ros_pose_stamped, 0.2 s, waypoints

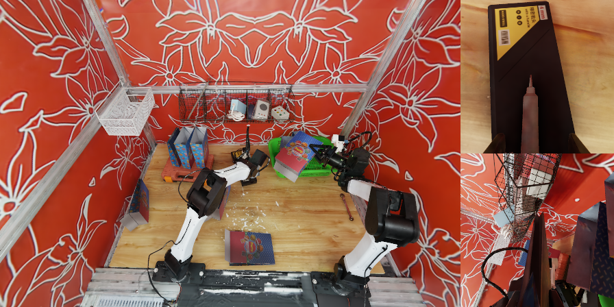R 466 -234 259, 64 77 3, 29 -20 -94, 24. L 486 47 56, 64 10 -76, 18 -98 3, 50. Camera -151 72 881, 67 6 -74, 7 -100 -2
right_pose: {position: {x: 0.4660, y: -0.2339, z: 0.2585}, orientation: {x: -0.686, y: 0.117, z: -0.361, w: 0.621}}
right_gripper: {position: 0.0238}
left_pose: {position: {x: 0.4863, y: 0.0467, z: 0.0559}, orientation: {x: -0.934, y: -0.091, z: -0.345, w: 0.019}}
left_gripper: {position: 0.0499}

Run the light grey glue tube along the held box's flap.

right_pose: {position: {x: 0.4657, y: -0.2341, z: 0.2583}, orientation: {x: -0.689, y: 0.117, z: -0.359, w: 0.619}}
right_gripper: {position: 0.0201}
left_pose: {position: {x: 0.4872, y: 0.0498, z: 0.0404}, orientation: {x: -0.937, y: -0.086, z: -0.337, w: 0.024}}
left_gripper: {position: 0.0505}
